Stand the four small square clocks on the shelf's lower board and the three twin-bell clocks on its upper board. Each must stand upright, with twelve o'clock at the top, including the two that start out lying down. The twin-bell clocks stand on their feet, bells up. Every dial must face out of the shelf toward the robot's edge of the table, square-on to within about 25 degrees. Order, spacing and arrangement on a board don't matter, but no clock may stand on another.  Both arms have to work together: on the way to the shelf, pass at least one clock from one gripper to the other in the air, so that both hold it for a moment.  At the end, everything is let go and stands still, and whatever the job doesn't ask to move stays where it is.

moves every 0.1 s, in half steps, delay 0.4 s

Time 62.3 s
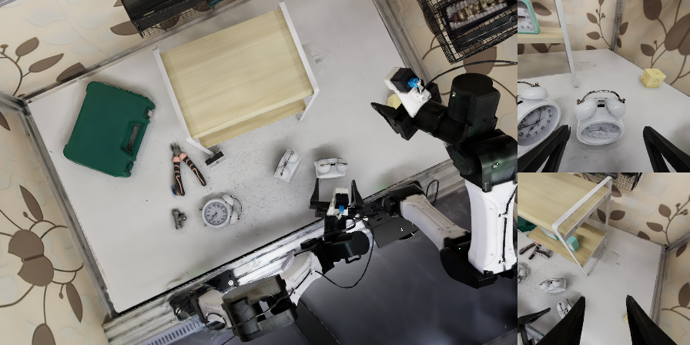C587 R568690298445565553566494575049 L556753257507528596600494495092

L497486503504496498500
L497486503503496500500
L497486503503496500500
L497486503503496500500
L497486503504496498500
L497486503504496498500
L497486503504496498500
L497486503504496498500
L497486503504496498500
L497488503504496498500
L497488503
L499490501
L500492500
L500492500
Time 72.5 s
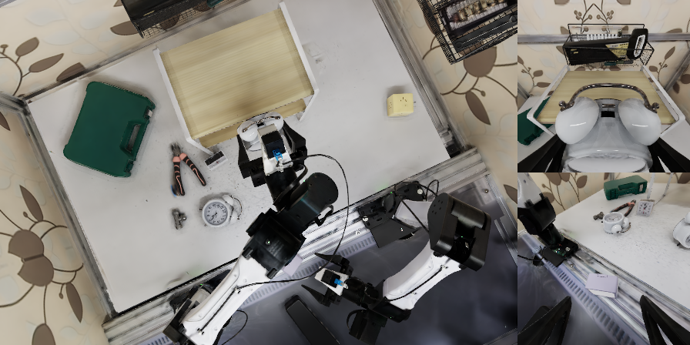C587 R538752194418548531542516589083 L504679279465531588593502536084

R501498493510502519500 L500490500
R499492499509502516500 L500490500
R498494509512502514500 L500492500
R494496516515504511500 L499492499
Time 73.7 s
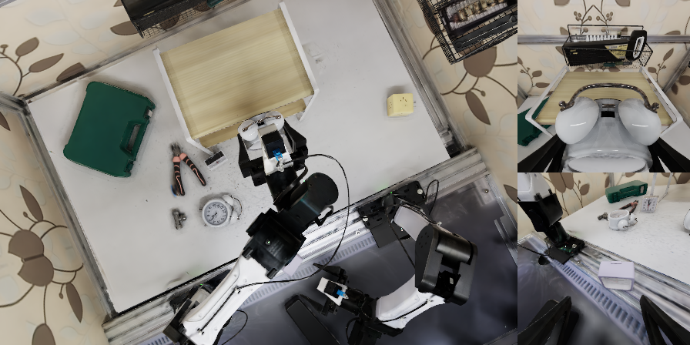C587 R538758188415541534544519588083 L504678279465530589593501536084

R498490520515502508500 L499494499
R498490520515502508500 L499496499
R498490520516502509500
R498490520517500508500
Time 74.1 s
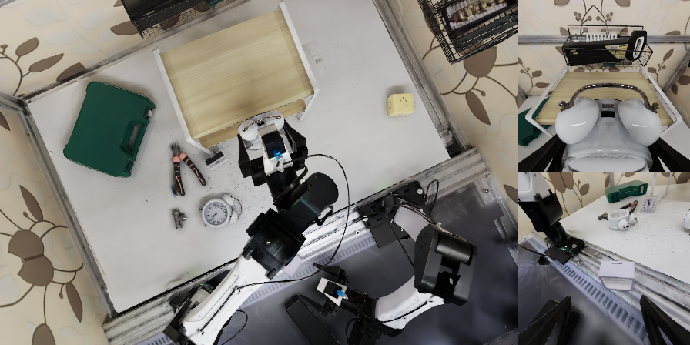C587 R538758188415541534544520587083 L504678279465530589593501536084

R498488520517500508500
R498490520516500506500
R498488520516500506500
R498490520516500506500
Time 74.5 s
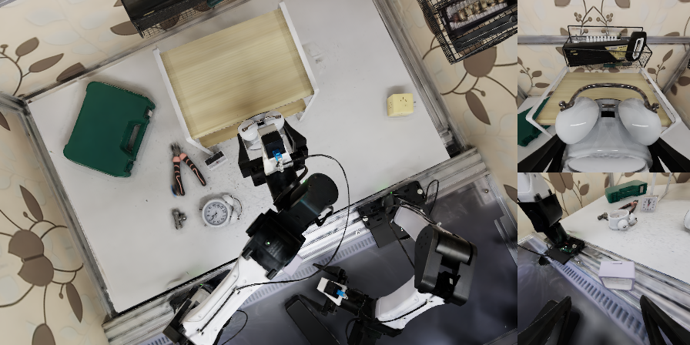C587 R537758188415541534545520587083 L504677279465530589593501536084

R498490520515502508500
R498490520515502508500
R498488520515502508500
R498488520516500506500
R498490520516500506500
R498490520515502508500
R498490520515502508500
R498488520515502508500
R497488519516500506500
R498488520516500506500
R498490520515502508500
R485500529519508506500 L491498516
R471510538523514504500 L486498533
R459528546528520501500 L476494557
R455540551531522498500 L477494576
R463540547531518498500 L484504590
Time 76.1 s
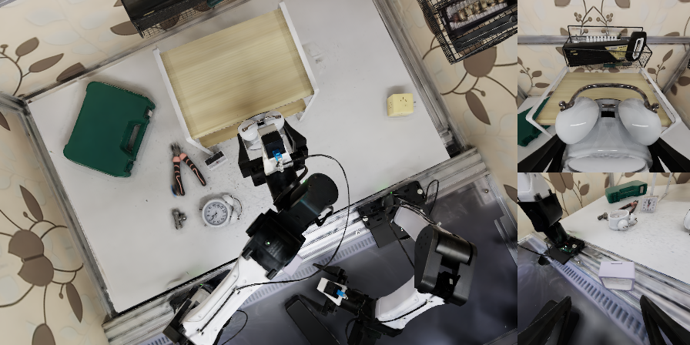C587 R537758188415541534545519587083 L504678280466530589593501536084

R468534544528514498500 L491518597496506502490
R478524537525510499500 L495526598493508502490
R479516529523508502500 L494524597494508500490
R488506522520504502500 L495524590497508500490
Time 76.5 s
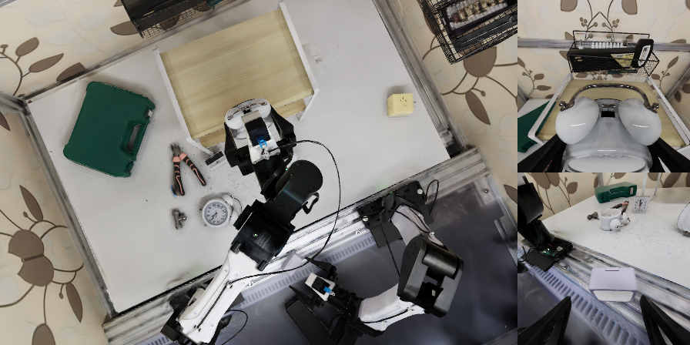C587 R530765193422541547556510582083 L496673288463529588592498539084

R494498519519502503500 L495528581496508502490
R498490517517500505460 L498532571496508502490
R499490516517500505460 L502530566497506500490
R501490517517500505460 L505532558499506501490
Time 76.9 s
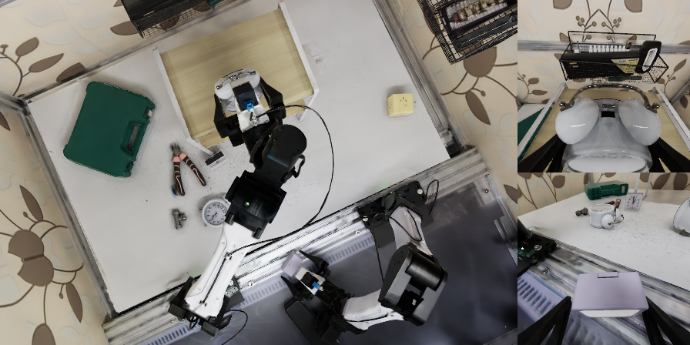C587 R527771196426541554560505579083 L492674301463530588592499539084

R501490520517500505460 L504534552
R501490520517500502460 L506536541
R501490520517500502460 L509538535
R501472520517500502490 L512536529
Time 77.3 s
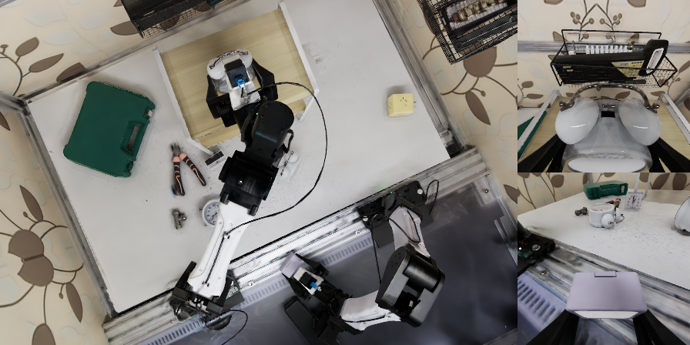C587 R526771196426540554561505579060 L489677309464531588593500538084

R501456520517500502490 L514538526
R501440544517502502490 L513532522497504500514
R499426567514506502490 L511530521497502500512
R499422591514510502490 L511532521497502500511
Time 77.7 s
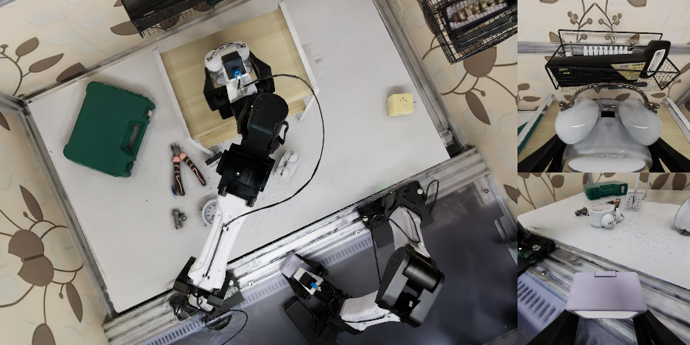C587 R526771196426540554561505579060 L488678312465530589593500537084

R504432603517512499490 L510538519494502500500
R509444604520512496490 L509540516493502502500
R510450603520512496490 L513536506490502502500
R510450603518512495490 L517528493490502502500
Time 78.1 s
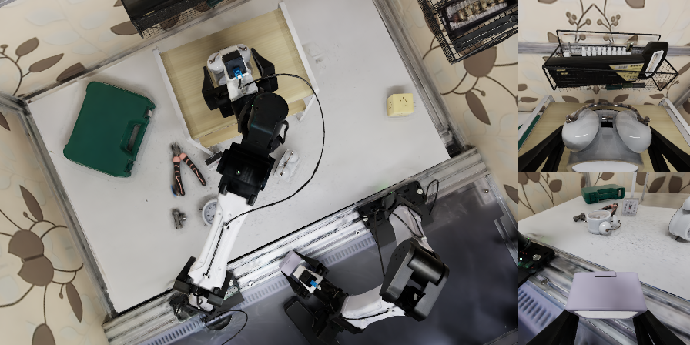C587 R525763201428541556564508577060 L489677313466529589593498537094

R511450601517512496490 L520522483489502503500
R511452599517512496490 L522512469489502503500
R509454594514512496490 L526498456490500502500
R509456594515512495490 L525484445493500502500
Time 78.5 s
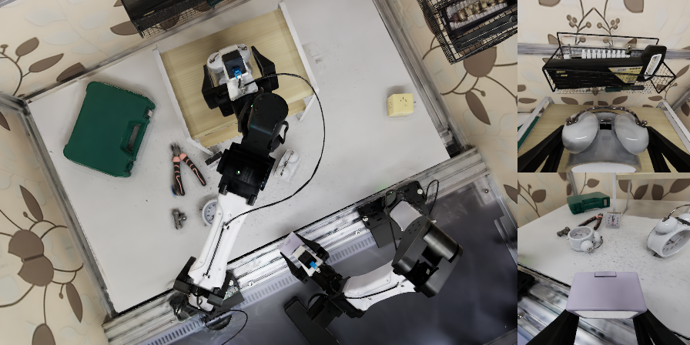C587 R525756216433541562570506571060 L489676313466528590593497537094

R508454593515514495490 L515490441490506505500
R506454592514514494490 L507504442485512508500
R506456589514514494490 L501522445479518511500
R505456588512514492490 L507542447473524516500
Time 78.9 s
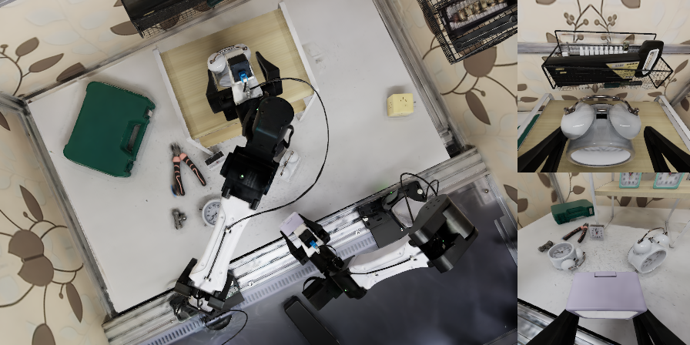C587 R525749230439541568576505565060 L492676309466530589594500535094

R500456586512514492490 L511560448467530519500
R497456584512514492490 L514568448466532520500
R492456581511514494490 L514568445466534520500
R486452579510512495490 L511566443467534519500
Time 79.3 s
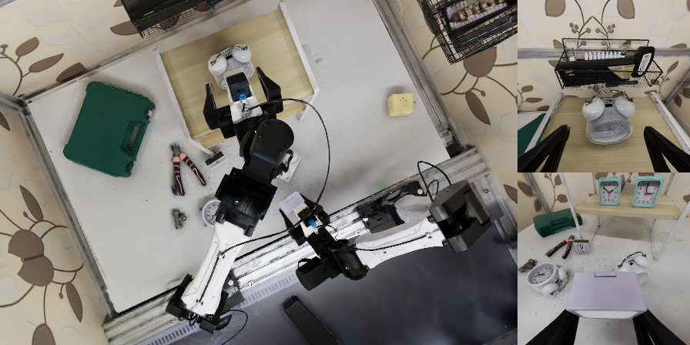C587 R524742244446540574582504557060 L491670299471530591595501530094

R477446576508512500490 L508568440467534519500
R469444577507512501490 L504572439469534520500
R463446574507512504490 L502578440467534522500
R459450573509512502490 L502580440467534522500
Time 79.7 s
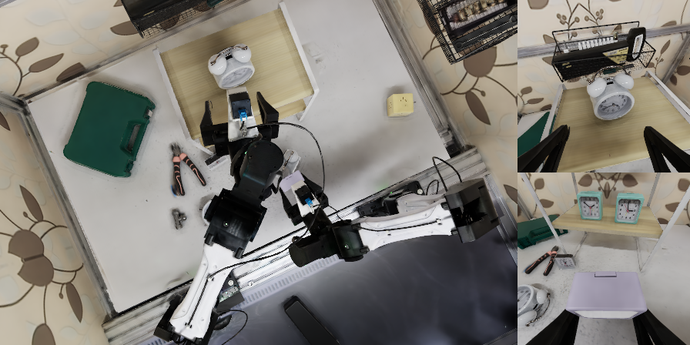C587 R524737258455540580587499549060 L491675290481538590598512516094

R456464570508512500490 L502588440466536520500
R456474570507512498490 L502598435464540522500
R465478557506508500490 L501592445467534519500
R474484544506506500490 L500594446467536519500
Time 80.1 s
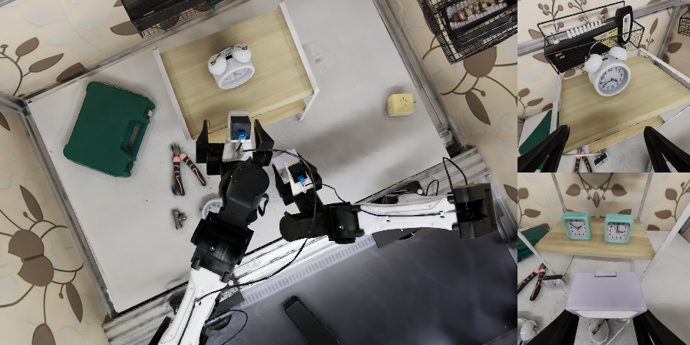C587 R519730271461538584591500542060 L489679280490546588598520501094

R482490532 L497600449467536519500
R484494526 L496600453467534519500
R490494518 L493604456467536519500
R492492512 L494606459468536517500
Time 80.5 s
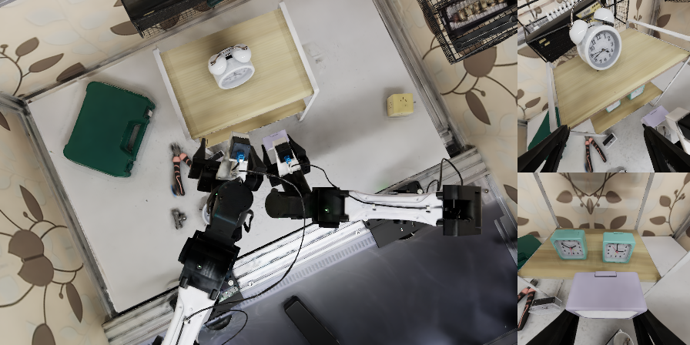C587 R513727281467538586593498537060 L487687271499554584595528484094

R495490506 L492608461468534517500
R497492506 L494608462470536516500
R497492506504502504490 L494608462470538516500
R497492506504502504490 L494606462471536514500
